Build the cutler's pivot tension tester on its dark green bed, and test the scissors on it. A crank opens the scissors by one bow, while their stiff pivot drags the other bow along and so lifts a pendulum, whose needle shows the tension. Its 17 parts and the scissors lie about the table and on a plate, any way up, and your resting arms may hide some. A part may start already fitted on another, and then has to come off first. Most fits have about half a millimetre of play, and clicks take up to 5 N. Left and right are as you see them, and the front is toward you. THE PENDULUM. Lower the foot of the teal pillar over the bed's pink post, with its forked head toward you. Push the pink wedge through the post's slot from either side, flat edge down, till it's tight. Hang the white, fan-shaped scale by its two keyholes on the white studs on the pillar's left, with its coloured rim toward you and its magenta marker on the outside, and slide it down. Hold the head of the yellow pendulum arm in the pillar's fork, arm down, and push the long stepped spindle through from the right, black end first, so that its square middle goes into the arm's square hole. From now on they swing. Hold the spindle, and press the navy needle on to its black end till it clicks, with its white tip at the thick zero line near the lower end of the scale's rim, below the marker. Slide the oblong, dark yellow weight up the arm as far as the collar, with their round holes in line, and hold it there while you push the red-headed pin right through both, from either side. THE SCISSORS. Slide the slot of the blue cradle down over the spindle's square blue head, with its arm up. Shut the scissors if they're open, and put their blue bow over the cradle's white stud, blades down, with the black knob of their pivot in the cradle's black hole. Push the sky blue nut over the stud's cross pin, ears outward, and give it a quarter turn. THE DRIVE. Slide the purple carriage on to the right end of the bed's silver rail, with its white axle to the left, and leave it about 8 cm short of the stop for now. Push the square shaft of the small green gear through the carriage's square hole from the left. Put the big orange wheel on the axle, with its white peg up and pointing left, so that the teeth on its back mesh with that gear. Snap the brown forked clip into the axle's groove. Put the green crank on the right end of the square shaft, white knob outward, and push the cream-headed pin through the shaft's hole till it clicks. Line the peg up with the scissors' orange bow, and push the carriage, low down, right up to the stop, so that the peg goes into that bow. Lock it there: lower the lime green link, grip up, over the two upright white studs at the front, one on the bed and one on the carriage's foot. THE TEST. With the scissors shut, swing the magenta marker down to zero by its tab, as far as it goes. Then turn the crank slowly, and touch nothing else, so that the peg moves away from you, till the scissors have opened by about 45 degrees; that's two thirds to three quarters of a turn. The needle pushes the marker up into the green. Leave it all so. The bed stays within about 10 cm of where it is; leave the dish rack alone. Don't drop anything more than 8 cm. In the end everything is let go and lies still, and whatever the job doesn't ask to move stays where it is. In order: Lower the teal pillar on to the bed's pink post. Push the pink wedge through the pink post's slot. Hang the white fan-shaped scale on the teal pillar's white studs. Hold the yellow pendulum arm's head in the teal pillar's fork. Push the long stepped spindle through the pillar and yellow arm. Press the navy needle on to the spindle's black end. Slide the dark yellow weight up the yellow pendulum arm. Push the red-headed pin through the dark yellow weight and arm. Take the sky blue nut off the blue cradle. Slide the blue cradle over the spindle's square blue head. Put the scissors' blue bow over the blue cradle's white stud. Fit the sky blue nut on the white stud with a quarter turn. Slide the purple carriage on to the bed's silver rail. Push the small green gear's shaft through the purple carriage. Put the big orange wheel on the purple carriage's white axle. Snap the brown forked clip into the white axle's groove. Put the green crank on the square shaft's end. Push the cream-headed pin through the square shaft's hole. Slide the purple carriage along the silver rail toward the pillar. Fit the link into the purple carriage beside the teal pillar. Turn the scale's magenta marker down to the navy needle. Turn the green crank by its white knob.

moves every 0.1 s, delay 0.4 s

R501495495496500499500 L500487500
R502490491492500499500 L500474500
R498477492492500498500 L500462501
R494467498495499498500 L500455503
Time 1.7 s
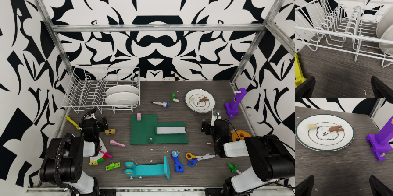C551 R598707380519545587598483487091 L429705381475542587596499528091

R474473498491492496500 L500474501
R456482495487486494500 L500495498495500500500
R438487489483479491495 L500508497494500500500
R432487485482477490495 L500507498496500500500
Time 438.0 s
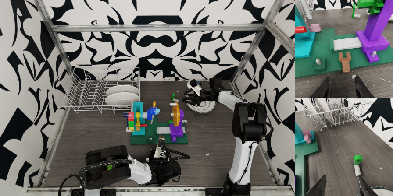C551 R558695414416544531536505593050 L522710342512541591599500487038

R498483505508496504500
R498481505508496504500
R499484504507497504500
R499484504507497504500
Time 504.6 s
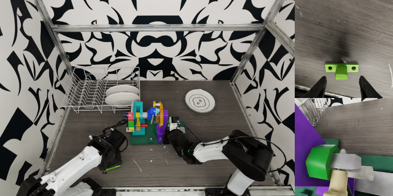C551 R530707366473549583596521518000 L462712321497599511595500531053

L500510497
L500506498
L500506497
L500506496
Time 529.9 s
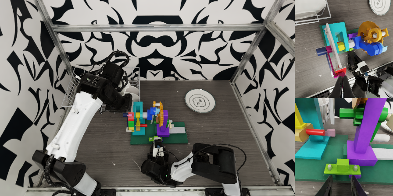C551 R516710347495525597600497506030 L485649357536590525593468481000

R512460478513439485500 L503505488504500499500
R510469475513433486505 L502507489503499499500
R509478471513429487505 L502508489503500499500
R509485480514432489500 L502508490503499499500
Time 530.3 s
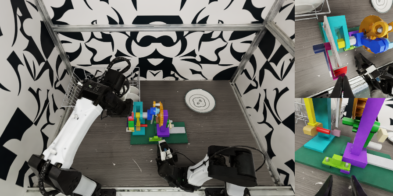C551 R525704342468526591592483537030 L485653352536590526593468482000

R515494487515433487500 L502508491504499499500
R522505504512440486500 L502509492504499499500
R524506520511445487500 L502510493504500499500
R516500528510452492500 L502510495503500498500
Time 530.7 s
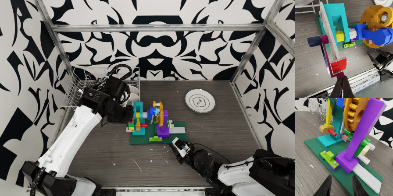C551 R535696343437524574568470568033 L486657349536590525593468481000

R509500526507460495500 L502511496503500498500
R497502507504466497500 L502513495502500499500
R493504499501473498500 L501514493
R495501505501480499500 L501508495
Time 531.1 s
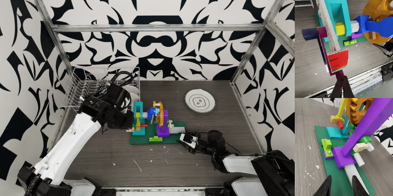C551 R547699357418534547530456585033 L486662345536590526593468481000

R498498516502486500500 L501502499
R498495510501490501500 L502496502503500499500
R497494501500493502500 L501496502
R497494492498495502500 L501497501
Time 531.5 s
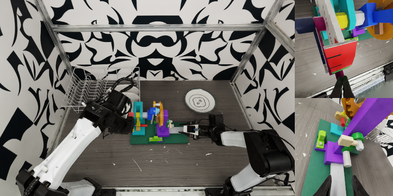C551 R547701364411537526505451587033 L486668342536590524593468481000

R497494492498496503500 L501497501
R497493494498496503500 L501497501
R497492494498497503500 L500497501
R497493496499497502500 L500498500
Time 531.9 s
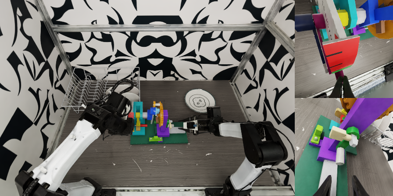C551 R547701368410538522499448586033 L486668342536590525593468481000

R498493499
R499493501
R499495501
R500497500
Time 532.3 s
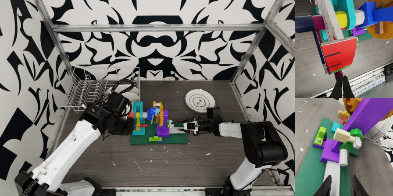C551 R547701367409537519498451587033 L486667342537589526593468480000

R500498500
R500498500
hold
hold
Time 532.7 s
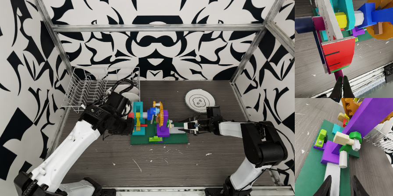C551 R546700367408536518497451587033 L486667342537589527593468480000

hold
hold
hold
L499503499
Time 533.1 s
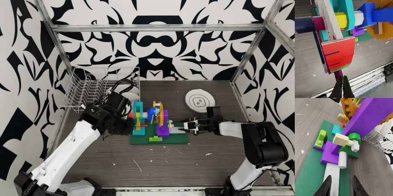C551 R546700367408536518497450586033 L486667342537589527593468480000

L499506499
L499506499
L499506499
L499505499
L500506499
L500506499
L500506500
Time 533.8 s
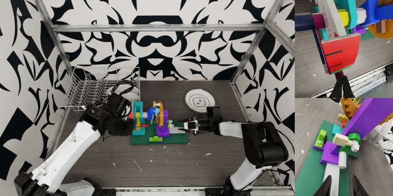C551 R546700367408536518497450586033 L486668342537589526593468481000

L500507499
L499510499
L499512498
L500500500500500500500
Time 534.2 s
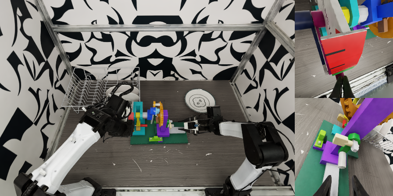C551 R546699367408536518497449586033 L486670342537589527592467480000

L500500500500500500500
hold
hold
R493501505500501501505 L497492496497501502500
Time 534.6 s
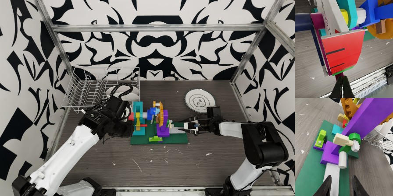C551 R546700367408536518497450586033 L487670342539587529592466479000

R486502510501502501505 L495483493495502504500
R480506511 L491480493502507504500
R477511509 L488483493511511503500
R478517505497501500500 L481494485518517503500
R479519502496501500500 L476499481523521503500
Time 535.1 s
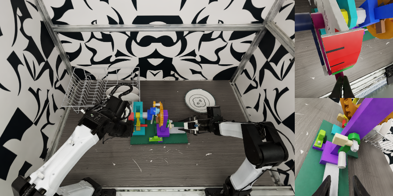C551 R546699367408535519498449586037 L486669342538588529592467479000

R486515501496501500500 L473504479527524503500
R492512502497501500500 L474506478529526503500
R498508503 L475507482525520502500
R499508503 L476506487521513501500
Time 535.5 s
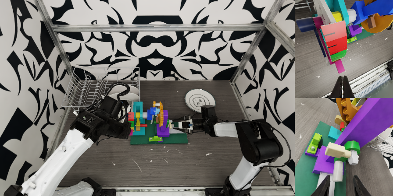C551 R539700369408534519498447585038 L483664338540585534590471467000

R499509502497501499500 L487501494514509500500
R499509501497501499500 L499501498507508500500
R499507501497501499500 L507498500504508499500
R498503501 L507498500502507498500
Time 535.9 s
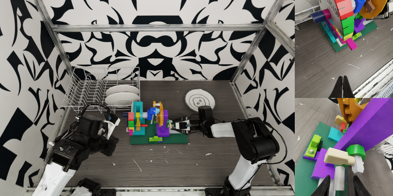C551 R536702369408534519498447585038 L471667330544575549584485448000

L506498501502505498500
L505498501502504498500
L504499501501503499500
R500498501 L502499501
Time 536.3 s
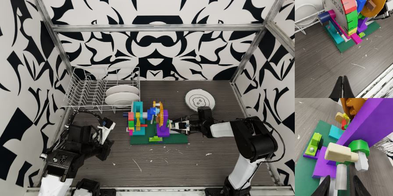C551 R536704369408535519499450587038 L468668329544572554583491445000

R500498501
hold
R500498501
hold
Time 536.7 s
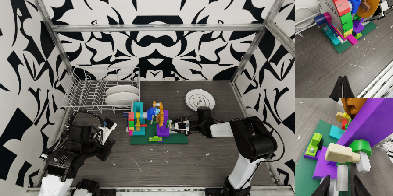C551 R536704369408536519499451587038 L469667329547571553580491441000

hold
hold
hold
R500500500500499500471
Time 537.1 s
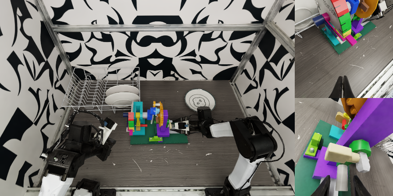C551 R536704369408536519499450587038 L469667329548571552579490440000

R500499500500499500471
R500500500500499500485
R500501499500499500494
R500501499500500500494
R500501499500500500493
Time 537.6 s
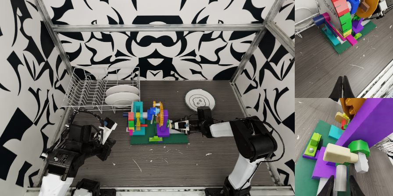C551 R536704370408535519499450587016 L469667329548571552580490440000

hold
hold
hold
hold
